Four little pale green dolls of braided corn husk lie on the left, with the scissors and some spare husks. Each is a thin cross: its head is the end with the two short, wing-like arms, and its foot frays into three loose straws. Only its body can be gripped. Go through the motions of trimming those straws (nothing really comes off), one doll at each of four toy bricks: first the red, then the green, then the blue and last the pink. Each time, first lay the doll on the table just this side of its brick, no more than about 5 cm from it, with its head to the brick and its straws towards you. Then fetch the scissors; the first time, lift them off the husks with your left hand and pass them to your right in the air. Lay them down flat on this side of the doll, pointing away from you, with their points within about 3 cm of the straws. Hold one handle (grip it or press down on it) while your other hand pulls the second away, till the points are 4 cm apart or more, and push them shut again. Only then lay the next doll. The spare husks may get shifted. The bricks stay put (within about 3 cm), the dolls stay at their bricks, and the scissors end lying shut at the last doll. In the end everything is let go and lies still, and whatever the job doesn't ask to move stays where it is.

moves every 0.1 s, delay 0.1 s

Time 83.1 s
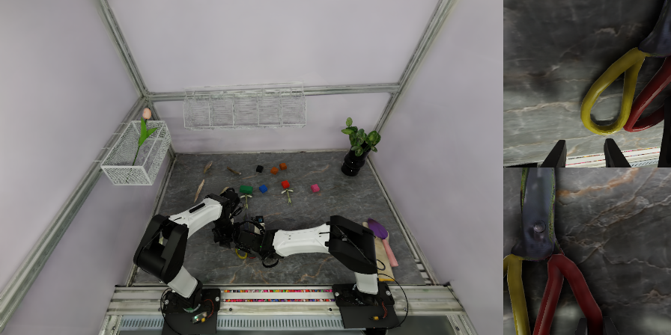C549 R499719332487588545599511508013 L476711326520595475597483516031

L504498498500497497500
L503498497499497498500
L503498497499497498500
L502498498499497498500
L502498498
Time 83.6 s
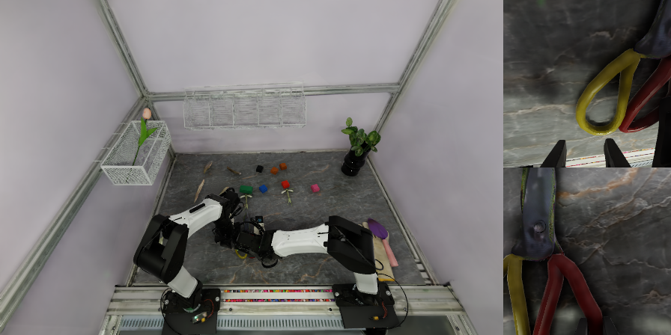C549 R499719332488588546599509508013 L477711326522594476597482518031

L501498499
L501498500
hold
hold
R499498501
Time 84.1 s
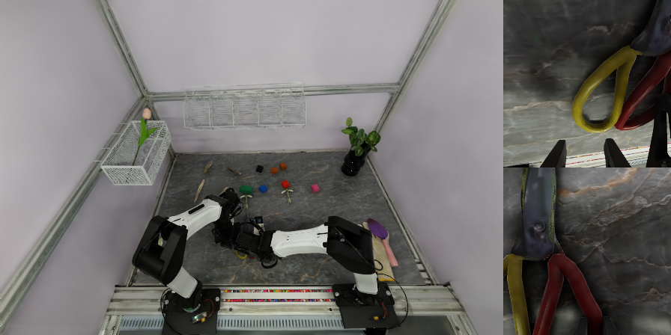C549 R499719332489588546599508508013 L477711326524594476596481519031

R499499501500500501514 L500505500499501501500
R499499501500500501512 L500510499498502502500
R500498500500500501510 L499515498497502503500
R501498498 L499520497495502504500
R501498497 L498520497495501504500
R502498496 L498517498496501504500
